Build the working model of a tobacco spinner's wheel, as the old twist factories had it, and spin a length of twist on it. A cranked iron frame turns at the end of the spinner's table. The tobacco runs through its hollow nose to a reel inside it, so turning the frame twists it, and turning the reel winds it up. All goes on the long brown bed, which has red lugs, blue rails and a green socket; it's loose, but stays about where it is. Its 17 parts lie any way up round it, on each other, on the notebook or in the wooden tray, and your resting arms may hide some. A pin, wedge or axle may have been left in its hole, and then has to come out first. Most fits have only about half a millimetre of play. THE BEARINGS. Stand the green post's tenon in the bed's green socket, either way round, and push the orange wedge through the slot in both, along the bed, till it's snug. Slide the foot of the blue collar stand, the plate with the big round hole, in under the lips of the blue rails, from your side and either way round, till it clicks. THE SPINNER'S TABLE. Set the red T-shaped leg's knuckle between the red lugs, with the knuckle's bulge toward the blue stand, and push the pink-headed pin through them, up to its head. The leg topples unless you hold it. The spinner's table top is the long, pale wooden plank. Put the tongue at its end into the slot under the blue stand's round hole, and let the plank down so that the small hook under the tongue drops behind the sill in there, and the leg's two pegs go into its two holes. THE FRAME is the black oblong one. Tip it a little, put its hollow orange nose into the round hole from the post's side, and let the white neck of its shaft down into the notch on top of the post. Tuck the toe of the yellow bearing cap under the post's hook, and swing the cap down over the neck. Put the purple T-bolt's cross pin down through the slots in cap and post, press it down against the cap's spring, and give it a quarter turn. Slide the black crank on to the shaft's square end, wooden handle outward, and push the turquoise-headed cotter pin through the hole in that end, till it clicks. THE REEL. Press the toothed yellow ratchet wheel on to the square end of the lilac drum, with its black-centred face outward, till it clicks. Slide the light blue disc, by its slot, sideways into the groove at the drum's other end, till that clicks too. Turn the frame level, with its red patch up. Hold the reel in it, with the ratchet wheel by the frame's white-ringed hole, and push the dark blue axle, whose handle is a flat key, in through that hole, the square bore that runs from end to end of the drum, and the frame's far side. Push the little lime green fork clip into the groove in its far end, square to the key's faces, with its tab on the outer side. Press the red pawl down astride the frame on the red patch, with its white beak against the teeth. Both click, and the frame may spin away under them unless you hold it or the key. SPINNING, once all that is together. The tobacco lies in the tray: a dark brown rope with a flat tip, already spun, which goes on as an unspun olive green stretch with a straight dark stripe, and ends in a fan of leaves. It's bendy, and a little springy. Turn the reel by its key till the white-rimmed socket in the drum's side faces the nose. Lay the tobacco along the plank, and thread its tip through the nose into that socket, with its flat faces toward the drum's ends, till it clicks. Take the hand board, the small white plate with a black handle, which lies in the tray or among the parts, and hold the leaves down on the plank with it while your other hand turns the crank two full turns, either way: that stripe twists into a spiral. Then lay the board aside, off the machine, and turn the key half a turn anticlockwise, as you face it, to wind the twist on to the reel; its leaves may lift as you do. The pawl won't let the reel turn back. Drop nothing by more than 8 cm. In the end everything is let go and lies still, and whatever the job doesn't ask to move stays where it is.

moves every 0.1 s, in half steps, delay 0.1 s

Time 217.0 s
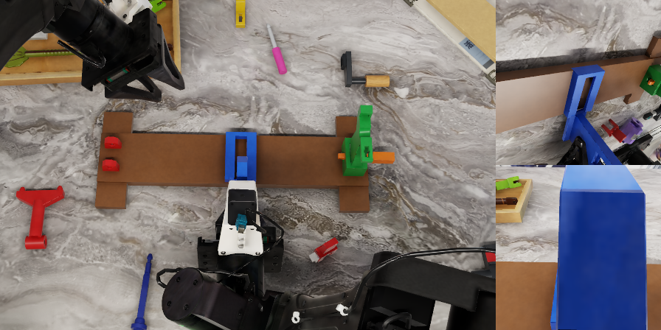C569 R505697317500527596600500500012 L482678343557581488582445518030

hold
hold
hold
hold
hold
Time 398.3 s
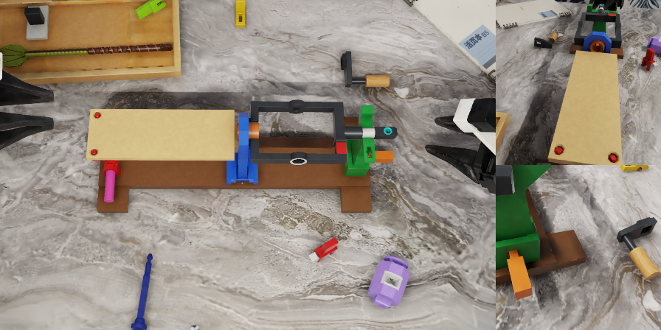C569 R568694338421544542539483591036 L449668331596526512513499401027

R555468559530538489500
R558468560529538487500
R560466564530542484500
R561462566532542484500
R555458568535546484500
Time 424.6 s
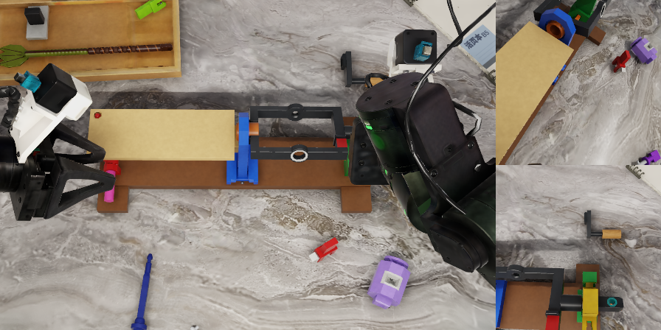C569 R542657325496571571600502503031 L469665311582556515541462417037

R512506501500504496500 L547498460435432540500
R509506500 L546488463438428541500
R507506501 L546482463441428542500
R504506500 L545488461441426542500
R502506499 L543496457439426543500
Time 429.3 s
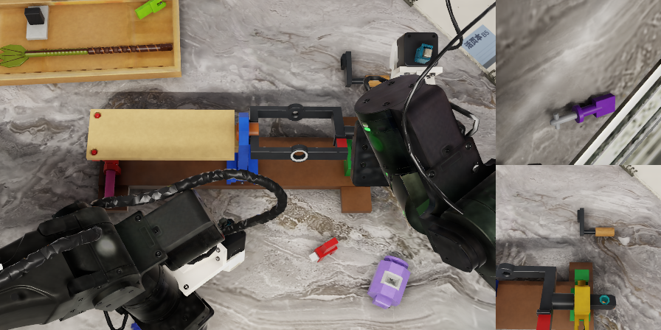C569 R543658325499571570600500501031 L489694274531593480557465426037

L514492493505602466500
L516490496508600462500
L516490496509598460500
L513498495514592452500
L512504496516588447500
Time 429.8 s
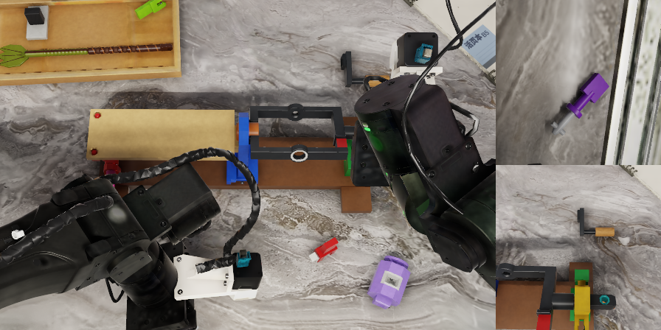C569 R543658325499571570600500501031 L489695274531589467496467406037

L512512496519586441500
L512520496520584438500
L516522496521584435500
L520522499523582434500
L521514498515562450500
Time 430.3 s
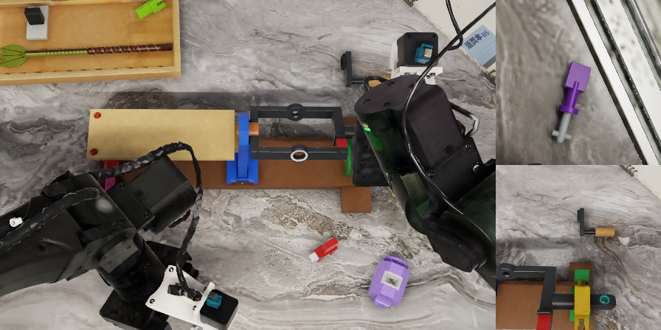C569 R543658325499571570600500501031 L487699274537585462450484415037

L521504498508540462500
L522494495501522475500
L518494495497512481500
L515496494494506488500
L515496494492504488500
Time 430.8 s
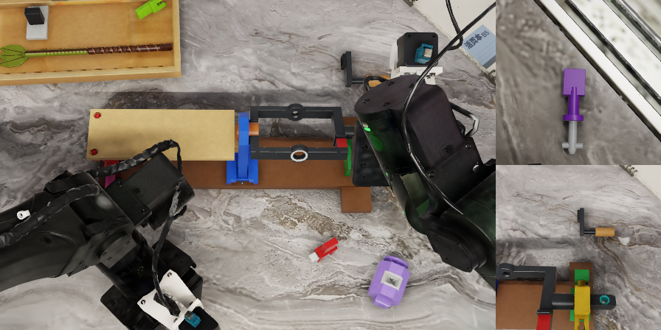C569 R543658325499571570600500501031 L488700275541582460432499427037

L511498495494502492500
L507496496495500494500
L506496499
hold
hold
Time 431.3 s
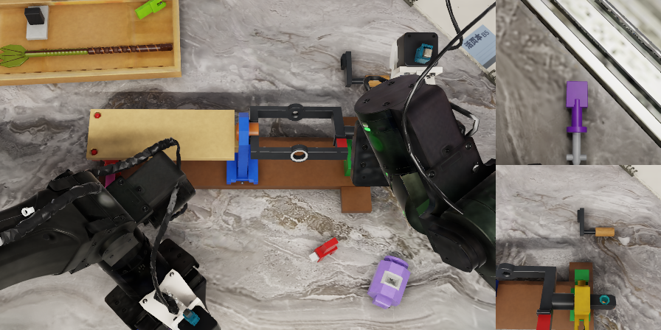C569 R543658325499571570600500501031 L490699274545579457431500428037

hold
hold
L504512495
L509520491
L511526487
L511524486
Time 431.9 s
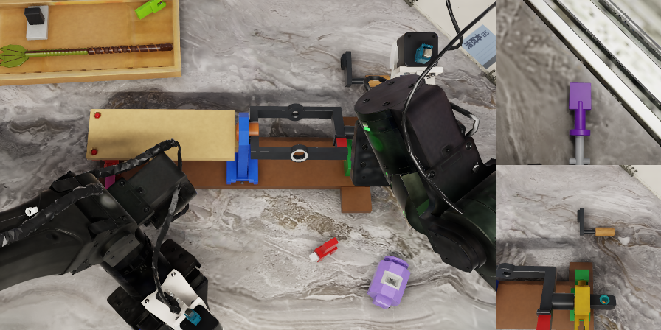C569 R543658325499571570600500501031 L490702273545578457431500428037

L512518489
L508512494
L508512494
L507516492
L508518489
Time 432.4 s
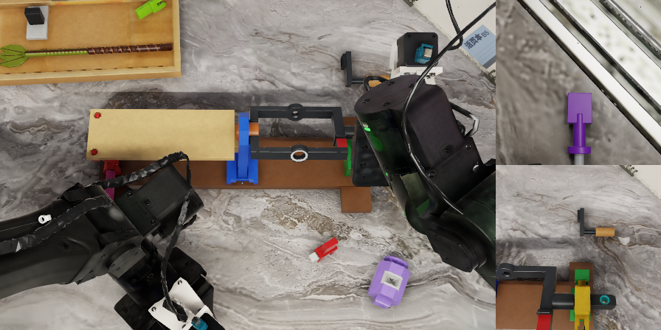C569 R543658325499571570600500501031 L492704272546578457431501428037

L506516490
L505510493
L503506496
L501504497
L500504496
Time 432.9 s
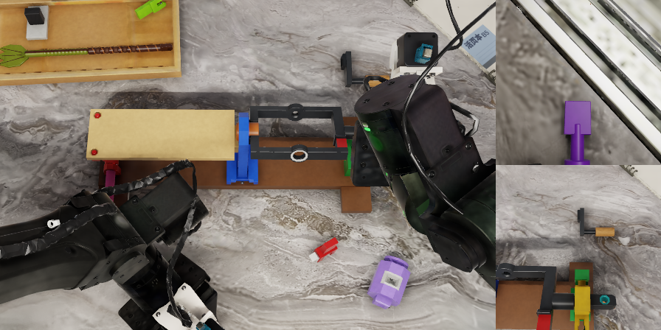C569 R543658325499571570600500501031 L493705271545578457431500427037

L498504496
L498504496
L497504499
L497504499
hold
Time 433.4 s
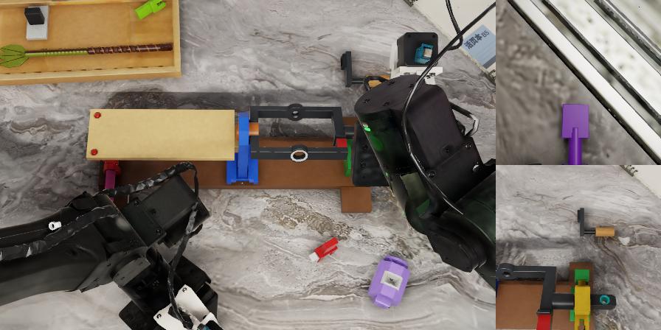C569 R543658325499571570600500501031 L493706270545578456431499427037

hold
L499502503501500502463
L499502503501500502463
L499500503501500502483
L501500502503500501487
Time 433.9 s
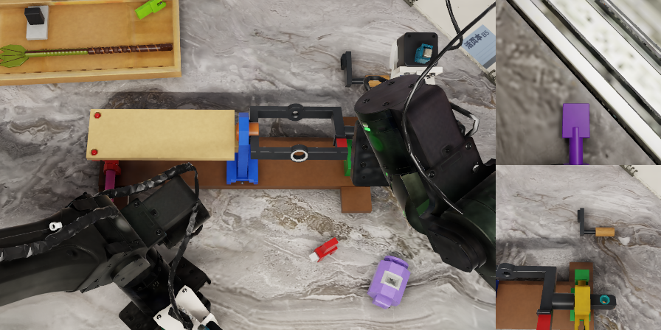C569 R543658325499571570600500501031 L493706270545578457431499427013

L502500504502500499487
L502500504502500499487
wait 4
R492500506501504520495 L500464504
R481502512500508538495 L500428504
R472502516501510554494 L514408522519490493490
R470504516501510563500 L526402534536480483490
R464502514501510567500 L534418548552468478490
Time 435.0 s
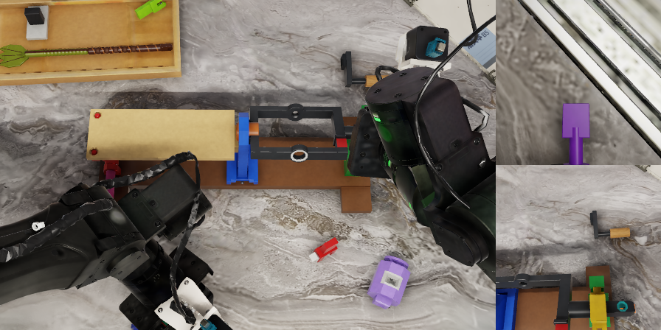C569 R541659327489570570598519496024 L495696274548581466434508426013

R461494516503510571500 L543434561559460474490
R457490517503510572500 L548446576564454472490
R458488519506510573500 L555446589568450470490
R459488517506510573500 L558436596572450465490
R461484516506510573500 L560428600573450463490
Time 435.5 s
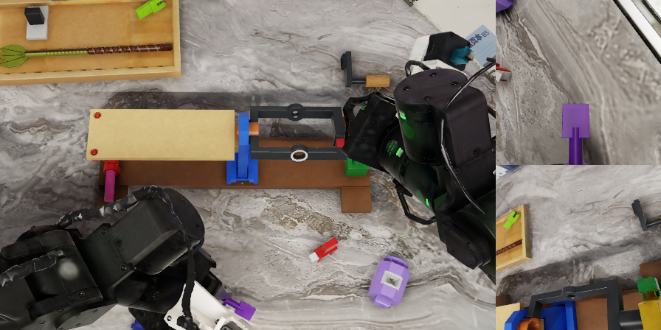C569 R535662330468562572582556487024 L501688283560579509453545424013

R464478514506510573500 L558420600573450458490
R468476512509510574500 L557412599574450455490
R473474505506510573500 L555412593572454456490
R476474501505510572500 L550414589568456458490
R479472499487510558500 L544414581564460458490
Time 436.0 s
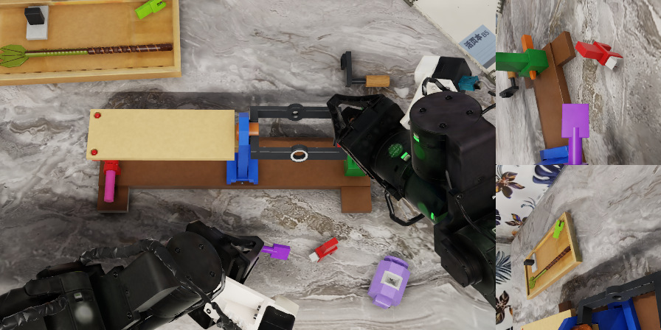C569 R530664331454548574555582481024 L510682295564559549475576440013

R483474498469506545500 L538408575562462459490
R487480493455504534500 L527416553545474466490
R489490488443502529500 L516426535530482471490
R492512475436500524500 L508436520519490477490
R495528464430500520500 L508450512512494480490
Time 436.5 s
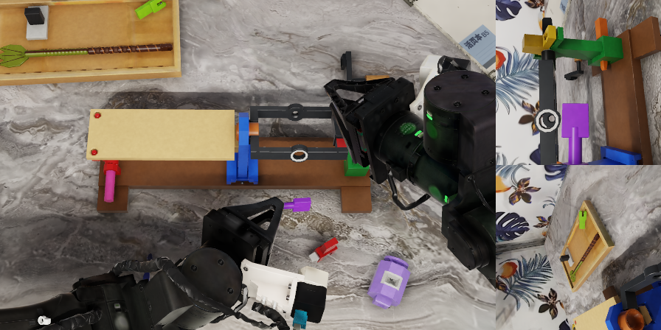C569 R528658332446549569530587462024 L515676304560537571493591459013

R498534456427498520500 L507460505510498484490
R499530454428498521500 L506466504509500486490
R501526450428498521500 L505472502505500488490
R500524448428498521500 L504480500504500491490
R499520446426496522500 L502488499
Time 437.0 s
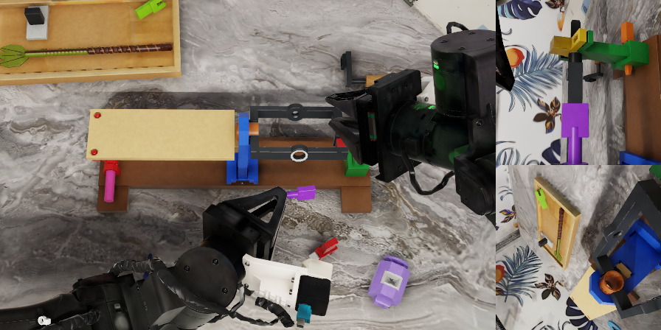C569 R528661328440565547519568429024 L516672306560530574499593463013

R498518445427496524500 L500492500
R499518442427496524500 L497498499
R498516440427496524500
R498512440427496524500
R497508441427496524500
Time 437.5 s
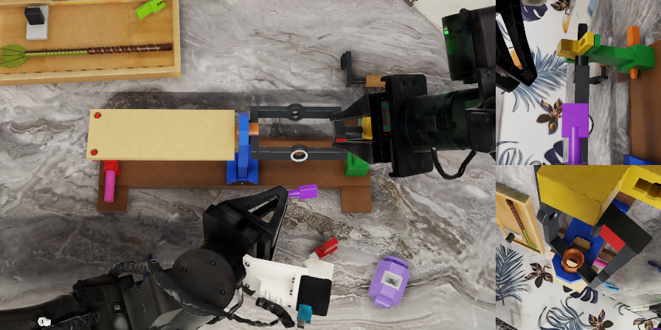C569 R529664323431570520511537408024 L516671306561528574501593464013

R498504438428498526500
R498502438428498526500
R498498438428498526500
R497496441428498526500
R497494441428498526500
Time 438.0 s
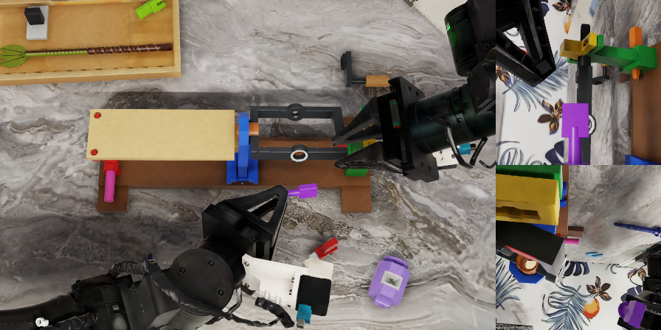C569 R530667317423563494507499400024 L516670306561528574501593464013

R498492440427498529500
R499486449444498522500
R498480461464498517500
R495474469479500511500
R494474476484500508500
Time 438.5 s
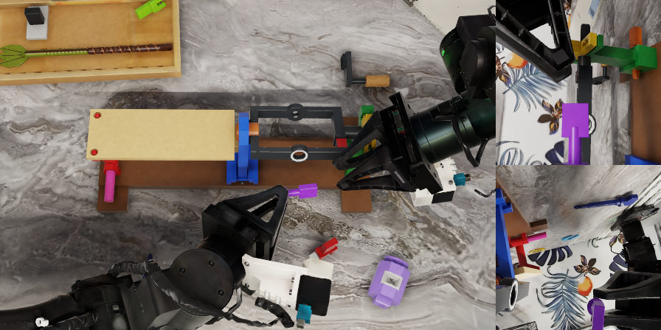C569 R530669312417551476510471405024 L516670306561528574501593464013

R496480479486500507500
R496480479486500507500
R498484483487500505500
R500490487488500504500
R500494491492500502500
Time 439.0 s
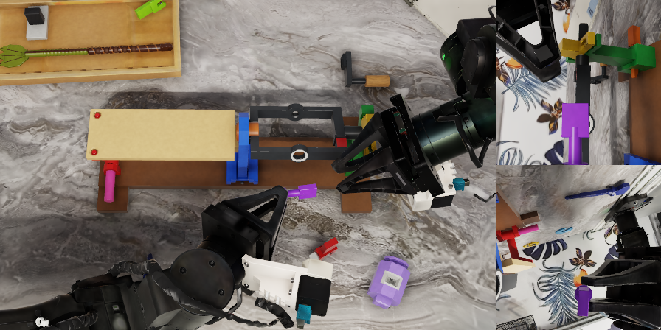C569 R530666310416548474511468406024 L516671306561528574501593464013

R502500495
hold
R500504500
R501504502
hold
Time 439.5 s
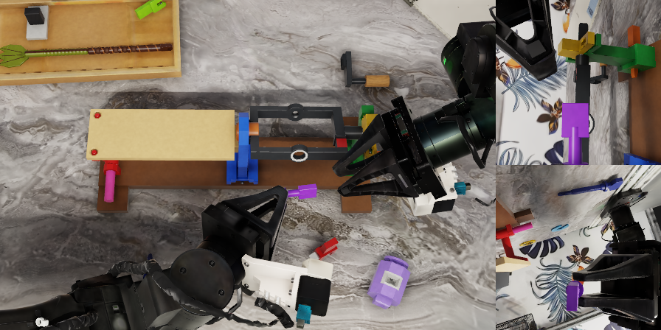C569 R530665309415546473511465407024 L516671306561528574501593464013

hold
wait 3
R486512498
R474520498499496498500
R468524499
R466526495496496500500
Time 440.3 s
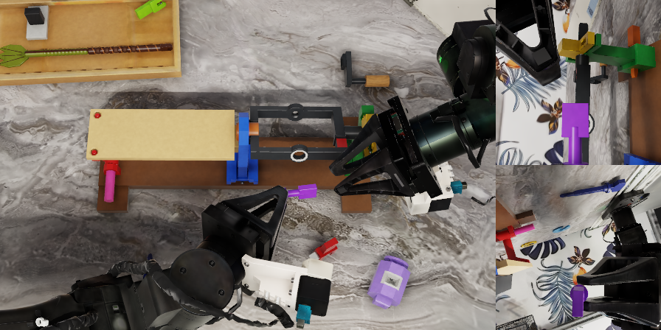C569 R528666309416547473512466407024 L516671306561528574501593464013

R473524496
R478522496
R479518495
R480516492
R480514492
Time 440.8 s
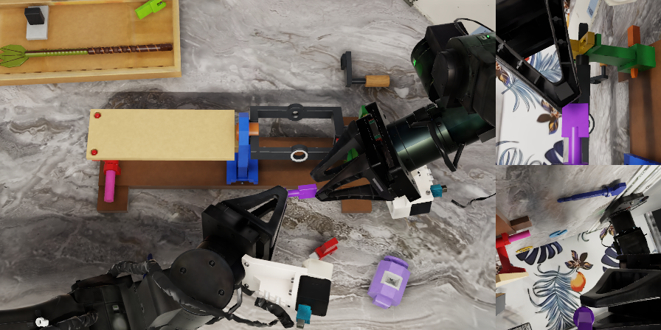C569 R524670309417546470513464408024 L516671306561528574501593464013

R480512492
R484506495
R488500495
R493498495
R495498494
